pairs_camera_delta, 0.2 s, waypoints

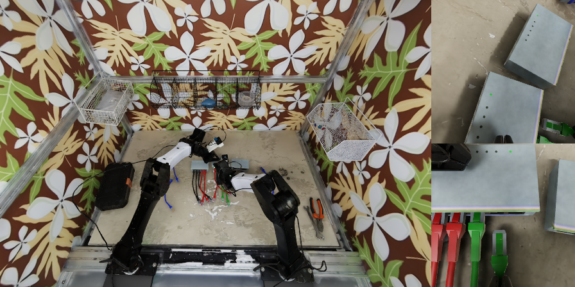R 51 174 992, -4 4 100, 100 -7 4, 6. L 11 88 1032, 74 39 55, 32 52 -80, 0. Camera 886, -2 -65 -76

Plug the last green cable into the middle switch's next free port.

R: position x=-3 y=-7 z=+1 rotation rx=+0.7 ry=+0.0 rz=+0.0 grip=-6
